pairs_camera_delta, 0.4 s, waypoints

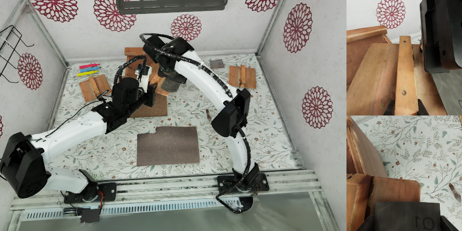R 12 -166 818, 15 -3 99, 94 32 -13, 63. L -82 -118 796, 42 -54 73, 90 36 -25, 19. Camera 861, -2 -53 -85

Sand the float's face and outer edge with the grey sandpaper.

R: position x=+1 y=+0 z=+0 rotation rx=+0.3 ry=+0.4 rz=+0.0 grip=-6 | L: position x=+0 y=+18 z=+14 rotation rx=-3.8 ry=-1.6 rz=+3.0 grip=-19
